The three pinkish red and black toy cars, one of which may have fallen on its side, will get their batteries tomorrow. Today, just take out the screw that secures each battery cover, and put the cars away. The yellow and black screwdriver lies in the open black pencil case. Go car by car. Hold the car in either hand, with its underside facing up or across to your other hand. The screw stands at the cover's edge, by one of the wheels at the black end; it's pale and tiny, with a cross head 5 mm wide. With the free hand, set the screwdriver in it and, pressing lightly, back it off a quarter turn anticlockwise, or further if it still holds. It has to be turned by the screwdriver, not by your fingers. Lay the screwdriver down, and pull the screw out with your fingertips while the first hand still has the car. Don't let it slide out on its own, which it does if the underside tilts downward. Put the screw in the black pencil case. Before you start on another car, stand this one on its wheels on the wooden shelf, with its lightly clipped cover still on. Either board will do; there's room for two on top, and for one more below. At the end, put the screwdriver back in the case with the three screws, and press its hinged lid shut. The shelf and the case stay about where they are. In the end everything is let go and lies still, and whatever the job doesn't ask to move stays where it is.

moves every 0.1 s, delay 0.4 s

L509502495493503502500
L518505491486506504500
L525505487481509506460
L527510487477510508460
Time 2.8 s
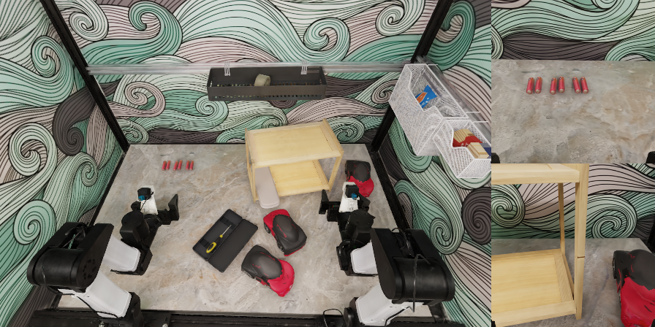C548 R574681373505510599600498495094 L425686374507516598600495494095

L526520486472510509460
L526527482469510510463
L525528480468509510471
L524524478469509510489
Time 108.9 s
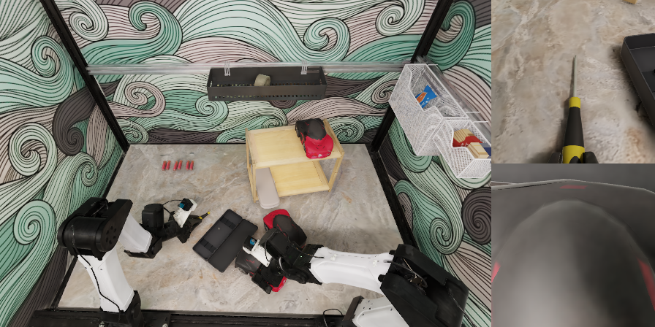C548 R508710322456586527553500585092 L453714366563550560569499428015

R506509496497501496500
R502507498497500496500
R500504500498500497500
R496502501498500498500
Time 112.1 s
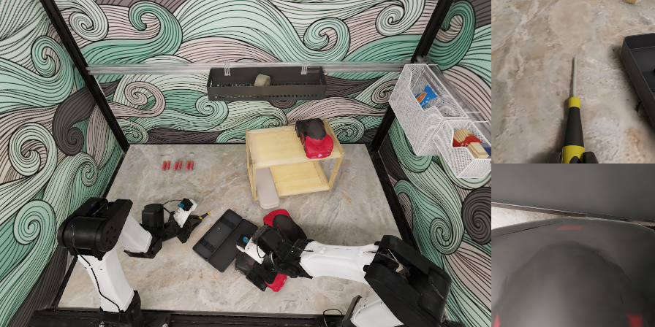C548 R504711324458587525550500587094 L453714366563550560569499428015

R501501500500500500474
R501501500500500500483
R502502499500500499485
R502502499500500499485
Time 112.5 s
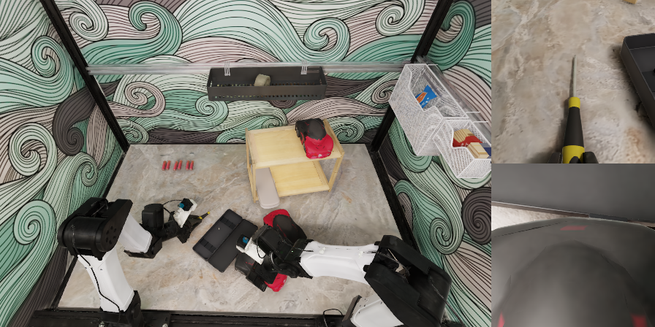C548 R504711324457587524549500587085 L453714366563550560569499428015

R502502499500501499485
R502502499
R502502500
R503502500
R503501500
R502501499
R502502499
R502501499
R502501499
R502494498 L500489500502500501490
R501487497 L500479500504501503490
R500476497 L500471500507502506490
R496463498 L501470500509502508490
R492452501502500507490 L502476497510503511490
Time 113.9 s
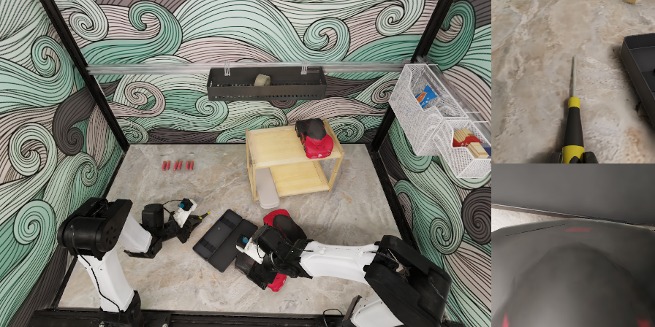C548 R504710324457587524549500587084 L453714366563550559569499428015

R487444505505501515490 L502482494510503512490
R488447506506503522490 L501485492511503514490
R489453506506504526490 L501485491512503514490
R494460505505505529490 L502483491514503514490
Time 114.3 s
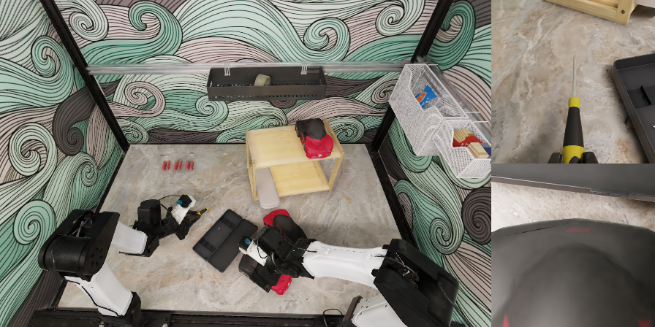C548 R507707321462590522550500586084 L454703366563547562567508426015

R495462506505506531490 L502482491514503514490
R494457508505507533490 L502483491514503515490
R492451510505508535490 L501483491514503515490
R493448510504508535490 L501484490514502515490
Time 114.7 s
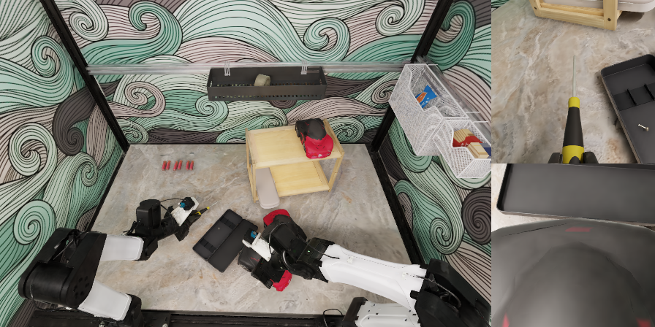C548 R509697321449582528554505584084 L455698362560547564561524425015

R495448509502508534490 L501485489514502515490
R497449508498508533490 L501485489514502515490
R499450507495507532490 L501485490514502514490
R499451507492505531490 L501485490514502514490
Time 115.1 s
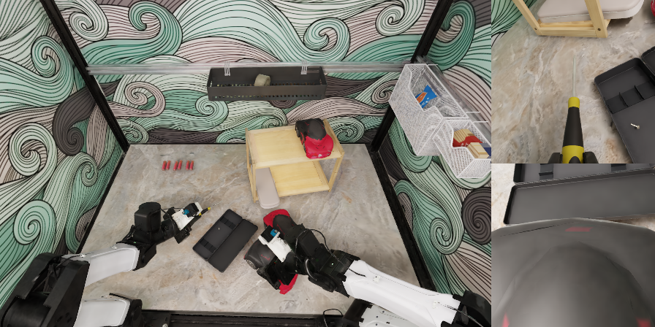C548 R513693322436568535562519576084 L457691357558545568553542426015

R500452506491504530490 L501485490513501514490
R498453506489501528490 L501484490514501515490
R498454506488499527490 L500484490514501515490
R496454507488498526490 L500484491514501515490
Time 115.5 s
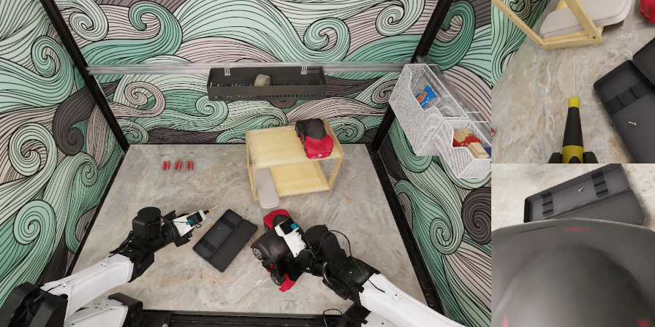C548 R517687323428557540565538566084 L459686353557543570545556430015

R494452508488496525490 L500485491513501515490
R492448511489495525490 L500484491513500514490
R491445514490495525490 L500481491514500514490
R490447516491494524490 L501478492515500513490
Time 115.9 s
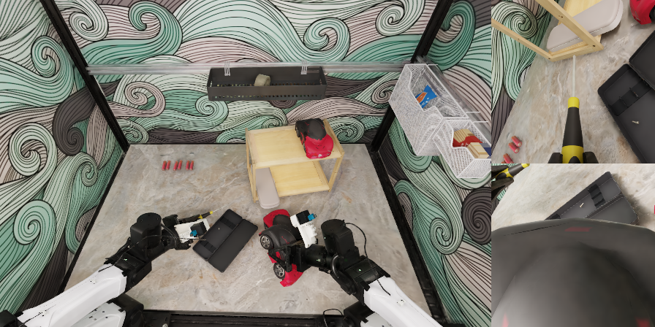C548 R521683326421548538561565545084 L461680348556539573532572438015

R490449516491493524490 L501475493516500513490
R489451517490493523490 L501473494516500513490
R490451518491493523490 L501470494517500513490
R489452518491492522490 L501466495518500512490
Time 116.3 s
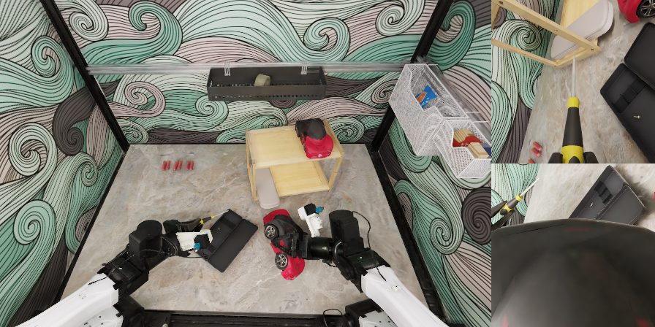C548 R522679330414541531549584525084 L463677342555537575518582445015

R489453519491492522490 L501465494518500511490
R488454520490492521490 L501465494518499511490
R488455521490491520490 L502464494517499510490
R487456522490491519490 L503463495517499510490
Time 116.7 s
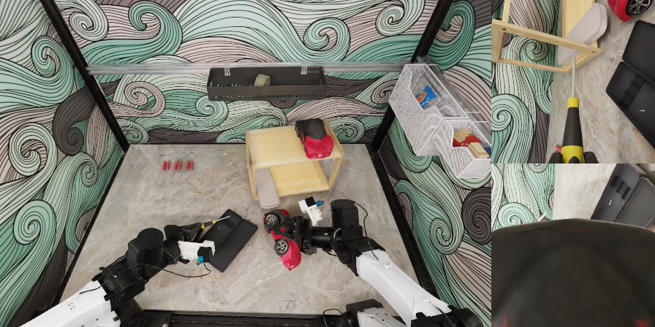C548 R520676335408532524533594504084 L464673337555535576504590456015

R486458522490491519490 L502464495517499510490
R483461522489490517490 L504464496518499510490
R479463522489489516490 L506464496518499509490
R476465521491488513490 L508468501516498507490
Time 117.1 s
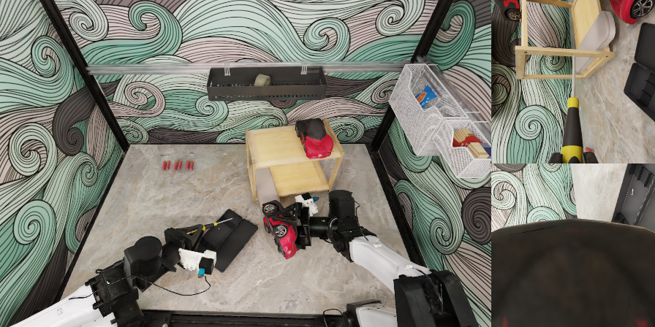C548 R518673340404522517520597484084 L466668333556530577492595468015

R475467517493488511490 L509472505514497505490
R478470512496489509490 L509474509512496502490
R482473510499490507490 L510473509510497499490
R484476508501490506490 L510471510509497495490
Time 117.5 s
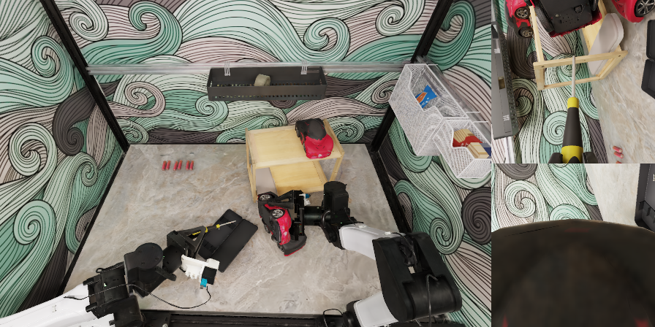C548 R514672347401512511507591460084 L469663329557527578479596482015

R486477507503491505490 L509470509508497493490
R488479506504492504490 L509470508507498492490
R489480505505493504490 L508471508507498492490
R490481506506493503490 L509472508506498493490
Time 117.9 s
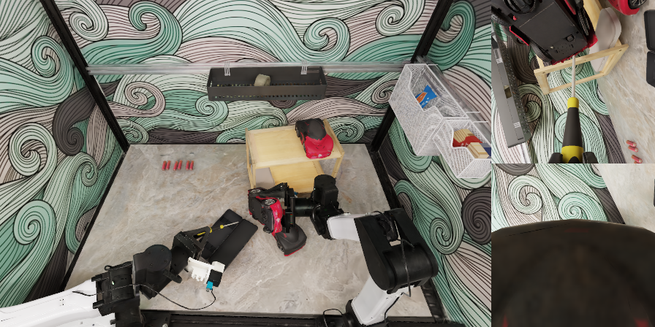C548 R508670352400507502505584446084 L472664330554528579468594489015

R489482506505493503490 L509473508506498493490
R490482505506494503490 L508474507506498493490
R493484503506495503490 L506473506505498492490
R495485501507495503490 L504472506505498492490
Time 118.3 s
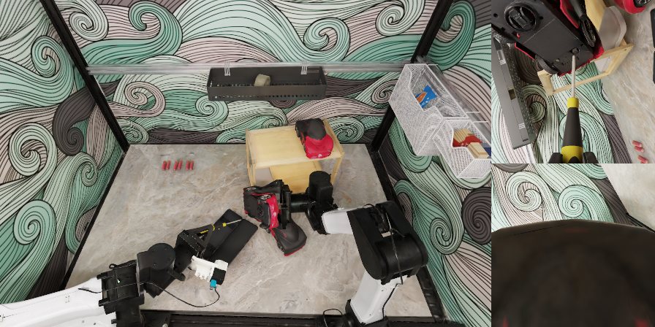C548 R504670354400505497506580440084 L474663331554526580467594491015

R496483502509496503490 L503474505505498492490
R496482502510496503490 L503473505505498492490
R496482502511496503490 L504473504504498492490
R497484501510497503490 L503477504504498493490
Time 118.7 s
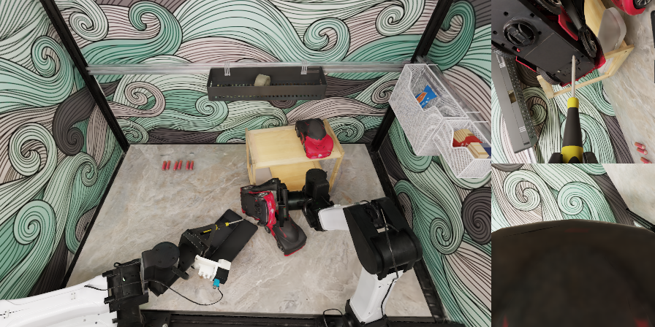C548 R503670355400505495507578438084 L475664331554527580465593492015

R498491500507498502490 L501484503503498495490
R500496499504499501490 L500495502501498498490
hold
hold
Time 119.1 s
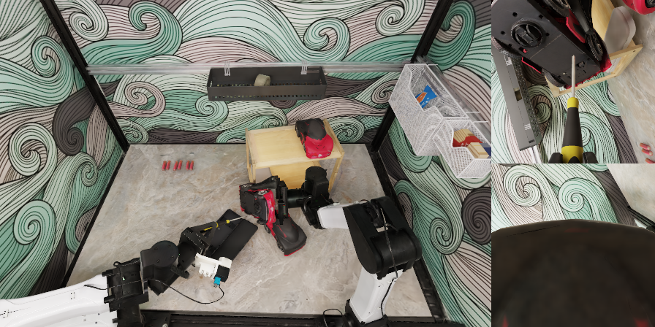C548 R502666355400503493507581442084 L476659332554522581470595494015

hold
hold
hold
R499500500 L498500509501500499490
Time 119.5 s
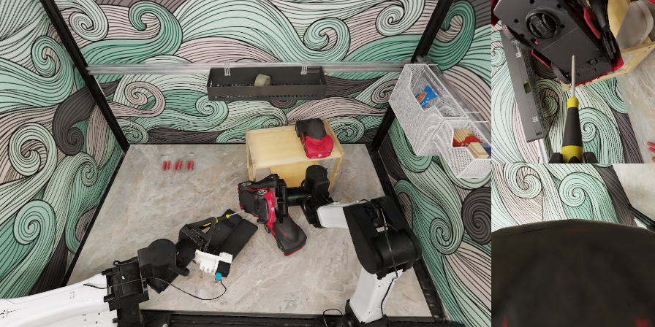C548 R502665355400503491507583445084 L476658333553520582472596495015

R498500499499500500490 L496501517501499499490
R497500498 L495501520502499499490
R497500498 L497502516
R498500499 L501503511502502499490
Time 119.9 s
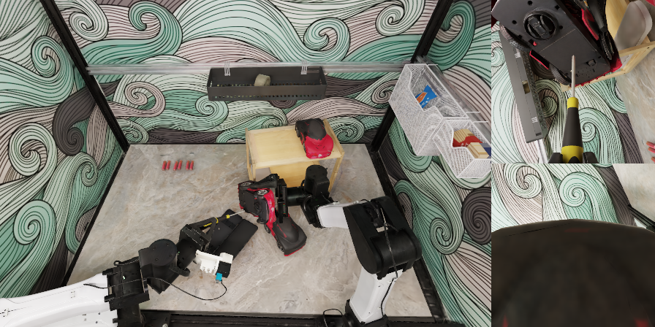C548 R502665355400503491507584445084 L476658333553520582472596495015

L501504509
L501506508
L500508508
L500509507501502501490
